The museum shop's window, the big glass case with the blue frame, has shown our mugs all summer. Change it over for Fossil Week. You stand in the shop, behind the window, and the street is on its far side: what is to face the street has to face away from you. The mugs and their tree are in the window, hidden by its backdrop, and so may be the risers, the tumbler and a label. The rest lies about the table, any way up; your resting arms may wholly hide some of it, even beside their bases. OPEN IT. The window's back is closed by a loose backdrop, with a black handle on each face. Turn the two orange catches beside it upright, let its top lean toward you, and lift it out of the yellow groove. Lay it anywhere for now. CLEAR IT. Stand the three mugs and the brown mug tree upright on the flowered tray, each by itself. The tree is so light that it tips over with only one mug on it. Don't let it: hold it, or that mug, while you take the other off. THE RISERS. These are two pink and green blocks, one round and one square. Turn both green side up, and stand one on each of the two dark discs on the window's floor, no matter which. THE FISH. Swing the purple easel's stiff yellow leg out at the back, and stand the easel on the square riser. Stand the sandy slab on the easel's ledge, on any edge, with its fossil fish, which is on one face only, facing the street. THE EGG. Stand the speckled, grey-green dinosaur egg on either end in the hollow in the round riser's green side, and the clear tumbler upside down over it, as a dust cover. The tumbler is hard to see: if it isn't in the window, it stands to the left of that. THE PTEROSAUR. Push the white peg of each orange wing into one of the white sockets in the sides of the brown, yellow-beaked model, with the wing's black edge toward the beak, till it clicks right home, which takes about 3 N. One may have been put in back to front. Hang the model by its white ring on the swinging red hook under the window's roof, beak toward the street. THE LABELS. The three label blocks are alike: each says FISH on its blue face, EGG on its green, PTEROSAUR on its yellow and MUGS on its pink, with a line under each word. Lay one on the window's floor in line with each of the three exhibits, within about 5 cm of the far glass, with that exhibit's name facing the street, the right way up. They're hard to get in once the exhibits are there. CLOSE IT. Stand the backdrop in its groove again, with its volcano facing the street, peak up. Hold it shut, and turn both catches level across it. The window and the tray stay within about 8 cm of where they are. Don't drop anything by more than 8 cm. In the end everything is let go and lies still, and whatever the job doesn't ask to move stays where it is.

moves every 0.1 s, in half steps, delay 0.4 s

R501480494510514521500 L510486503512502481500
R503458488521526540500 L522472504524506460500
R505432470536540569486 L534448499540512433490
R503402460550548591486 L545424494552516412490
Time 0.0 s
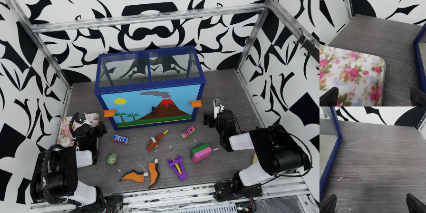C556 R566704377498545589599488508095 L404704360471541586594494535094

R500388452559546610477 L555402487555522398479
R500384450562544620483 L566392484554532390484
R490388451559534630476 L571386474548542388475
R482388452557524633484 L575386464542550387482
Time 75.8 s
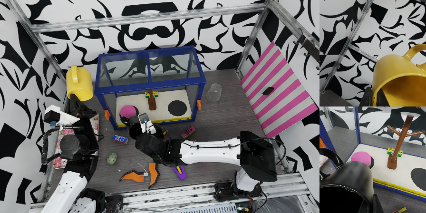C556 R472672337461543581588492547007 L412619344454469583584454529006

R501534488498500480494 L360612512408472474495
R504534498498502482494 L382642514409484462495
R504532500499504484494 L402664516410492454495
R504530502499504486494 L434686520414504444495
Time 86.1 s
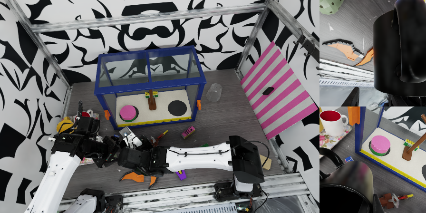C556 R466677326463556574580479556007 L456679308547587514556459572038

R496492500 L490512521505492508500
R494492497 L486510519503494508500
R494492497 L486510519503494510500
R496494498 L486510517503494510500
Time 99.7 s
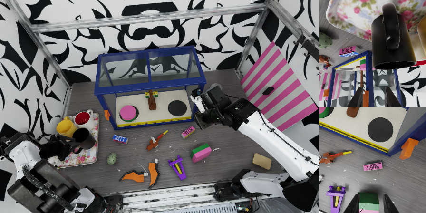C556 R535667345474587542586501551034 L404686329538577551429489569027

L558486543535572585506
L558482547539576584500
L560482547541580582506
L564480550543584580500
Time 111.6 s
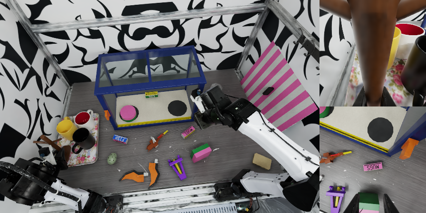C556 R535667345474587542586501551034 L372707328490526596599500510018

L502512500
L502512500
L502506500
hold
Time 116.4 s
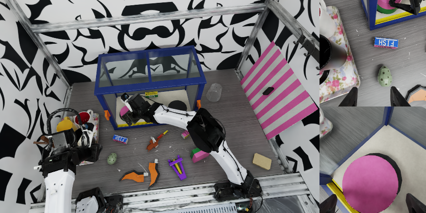C556 R453704377447571546564499576095 L424686320512583555598497483042

hold
hold
hold
R494506499
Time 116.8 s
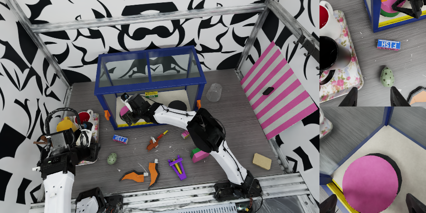C556 R453704377447571546564499576095 L423683321509582557599500484042

R486512499498500500500
R481524510
R481540516
R483550515
R487550513494502495500
R489540509
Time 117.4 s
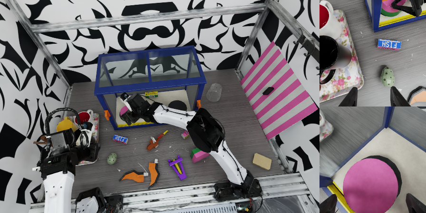C556 R451703378445570546564500576095 L423683321509582557599500484042

R494528505
R500520502
R504516498
R506516497
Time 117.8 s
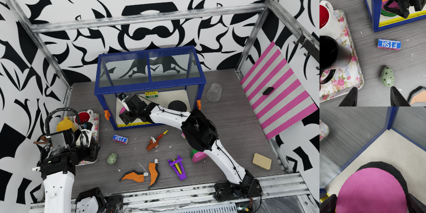C556 R447709381445570546564500577095 L423683321509582557599500484043

R505518494
R505518494
R506518497
R506518497
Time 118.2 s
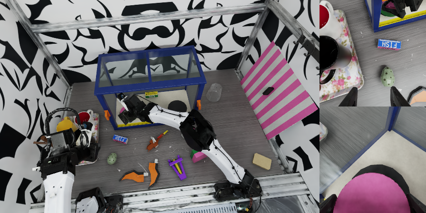C556 R447709382445570546564500577095 L423683321509582557599500484043

R504512496
R502506498
hold
hold
hold
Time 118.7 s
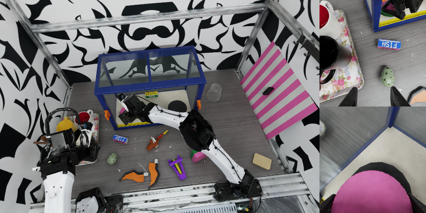C556 R447711381447571545565500576095 L423683321509582557599500484043

R500500500502500500460
R500500500502500500460
R500500500502500500460
R500500500502500500460
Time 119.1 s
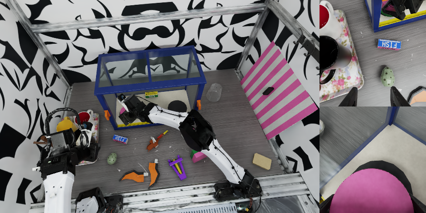C556 R447712381447572545565500576095 L423683321509582557599500484043

R500500500500500500460
R499476494
R499452490
R494430473504486500490
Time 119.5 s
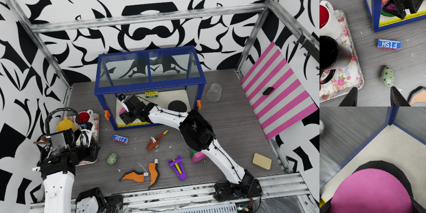C556 R447712381447572545565500576086 L423683321509582557599500484043

R492406457508474499490
R489402415518446498490
R486398378526422500490
R493384347538402507490
R496368339547390518490
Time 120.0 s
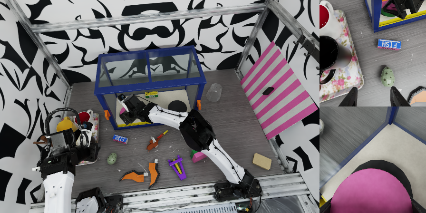C556 R448711380448573543563499578086 L423683321509582557599500484043

R520348341560386529490
R539330353569384542490
R556320366578390553490
R565320373583394559490
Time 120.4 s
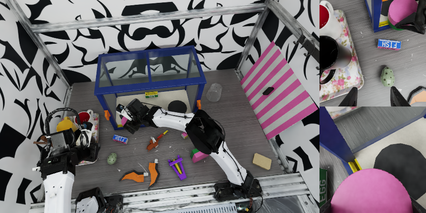C556 R453709358440576524528492596086 L423683321509582557599500484043

R579330374591400566490
R593344378594404568490
R605368373600410571490
R610384367602414573490
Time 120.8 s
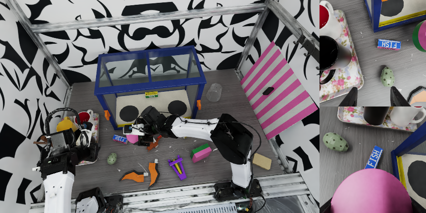C556 R466694334423564504478468592086 L423683321509582557599500484043

R606414371596426571490
R599434378589434566490
R572452410568452552490
R554464434551466539490
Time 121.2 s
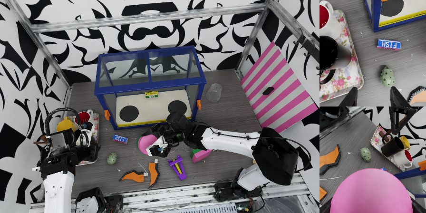C556 R485681316410542490460429557086 L423683321509582557599500484043

R527464462534478529490
R514468477522486520490
R505470486515490515490
R505472490511492513490
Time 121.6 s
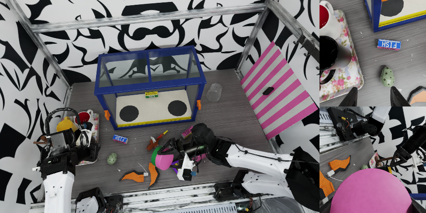C556 R498678301406527477468408522086 L423683321509582557599500484043

R505474490509494513490
R505474492507494511490
R503478492507494509490
R502486496503496506490
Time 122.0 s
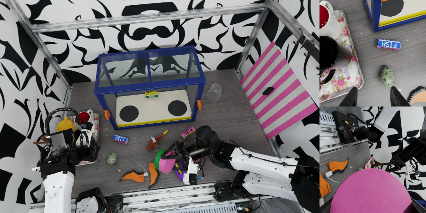C556 R500677300406525475471406515086 L423683321509582557599500484043

R500492498
R500496500
hold
hold
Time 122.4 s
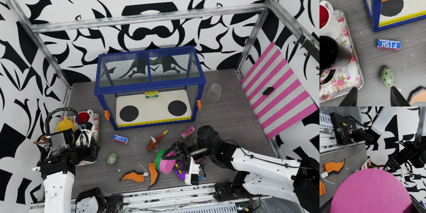C556 R500674299406521474475404512086 L423683321509582557599500484043

hold
hold
L508514521508502499512
L519526540514504499512
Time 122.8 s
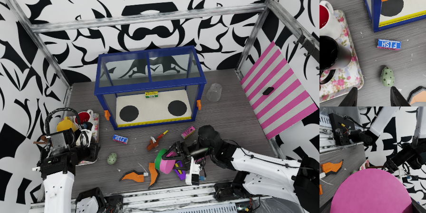C556 R500673299406520473476403511086 L423683321509582557599500484043

L543558556520510498540
L559576565524512496540
L557578563524510498525
L549566564526506498505
L527554577522498500500
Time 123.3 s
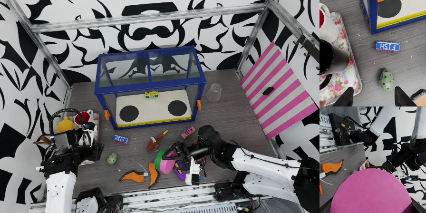C556 R500673299406520473476404511086 L427688324513580559598500478070

L515554586518494502500
L504544573510492503500
L501534552506494503500
L497508534510494503500
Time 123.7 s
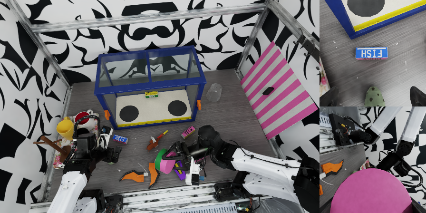C556 R500674298406520473476404512086 L438705329521576561595499468094

L496498524510496503500
L495498514506496503500
L494504505
L494506501
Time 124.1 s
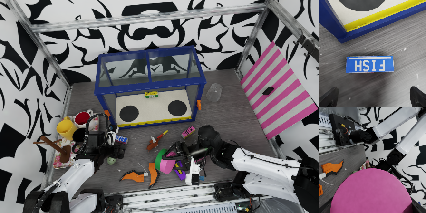C556 R500674298406520473476404512086 L439713336520578560595498470094

L494508499
L494508499
L496506500
L498504498
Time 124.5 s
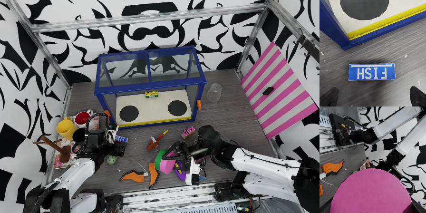C556 R500674298406520473476404512086 L439712338520576562595499470094

hold
hold
hold
hold
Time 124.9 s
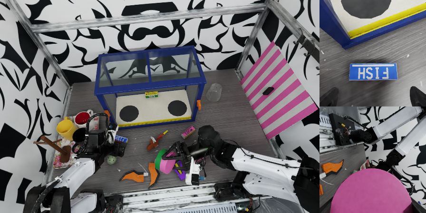C556 R500674299406520473476404512086 L439713338519576562596499471094

hold
L501502508
L503508514504500500500
L506518525
L507524533
L507528535
L507524535504500500500
L505512533506500501500
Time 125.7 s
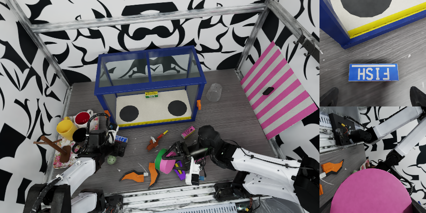C556 R500674299406520474476404512086 L439715339519576562596500471094

L505504531506500501500
L504494526508500501500
L502494520
L501494514
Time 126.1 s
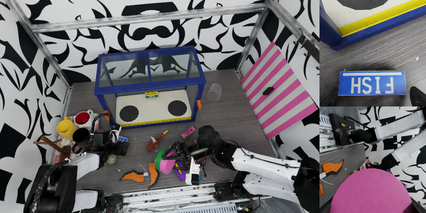C556 R500674299406520474476404512086 L440722341519578559596499470094

L499494512
L499494512
L499494512
L499494510
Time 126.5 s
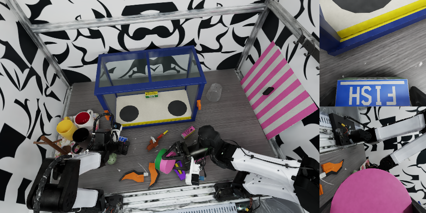C556 R500674299406520474476404512086 L441722343519577561596500470094

L499494508
L500496504
hold
hold
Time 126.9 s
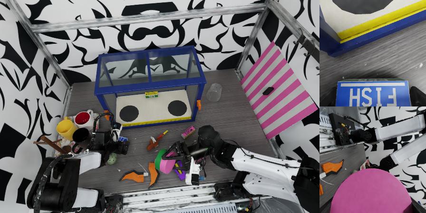C556 R500674299406520474476404512086 L441722344519577561596500470094

hold
L500500500500500500460
L500500500500500500460
L500500500500500500460
L500500500500500500460
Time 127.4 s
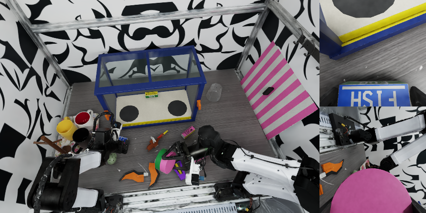C556 R500674299406520474476404512086 L441721344519576562596500470094

L500500500500500500460
hold
L497482490494498499490
L492466479490498501490
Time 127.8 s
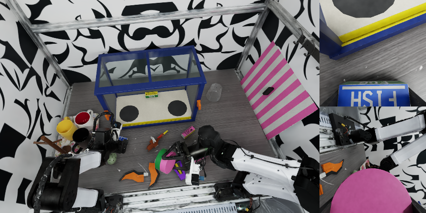C556 R500674299406520474476404512086 L441721344519576562596500470076

L497434486494498499490
L504410496500500500490
L531432513500502498490
L554464523498502498490
L581502539498502498490
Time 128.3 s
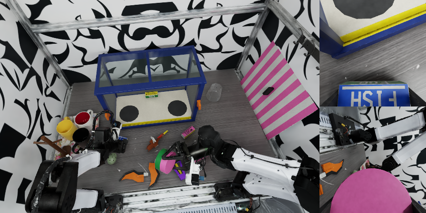C556 R500674299406520474476404512086 L441716344519577561596500471076

L589518558500498498490
L576490601512486495490
L562450642527476492490
L523444671531462493490
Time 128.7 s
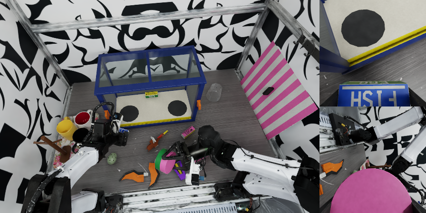C556 R500674299406520474476404512086 L449706349522575563594501467076

L493460678529452494490
L459476669522446496490
L438478657518444498490
L426472640520450496490
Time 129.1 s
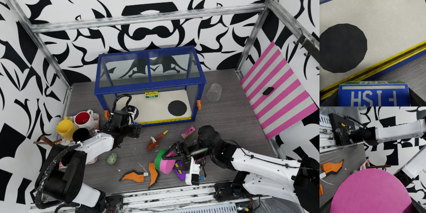C556 R500674299406520474476404512086 L461705367519571568596501472075

L427472622520456496490
L447510578514470497490
L466544547508480499490
L484562519504488498490
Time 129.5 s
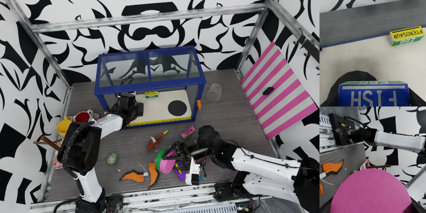C556 R500674299406520474476404512086 L456702395502563577600501496075

L491560509502492498490
L494534505504494498490
L494516501504496498490
L492510497
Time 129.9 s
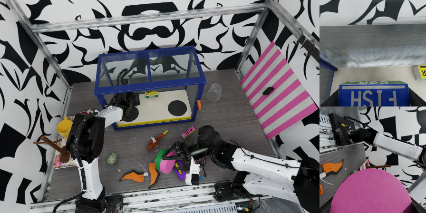C556 R500674299406520474476404512086 L450707404493560580600500508075

L492512495
L493514493
L491514493
L492512495
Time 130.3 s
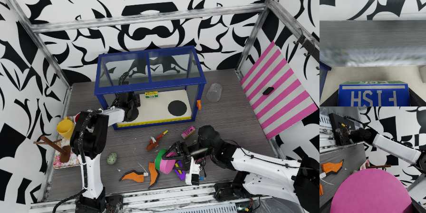C556 R500674299406520474476404512086 L450709406493559581600499509075

L494508497
L494506499
L496506500
L496506500
